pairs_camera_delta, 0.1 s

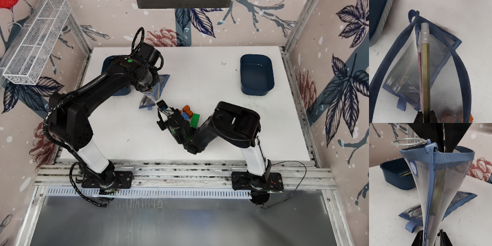R -104 -69 904, -52 -68 51, 83 -55 12, 15. L -149 -176 892, 1 -5 100, 93 -37 -3, 6. Camera 882, -2 -47 -88

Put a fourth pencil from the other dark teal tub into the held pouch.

R: grip=-15 | L: position x=+6 y=+8 z=+13 rotation rx=-5.3 ry=+2.7 rz=-1.0 grip=-6
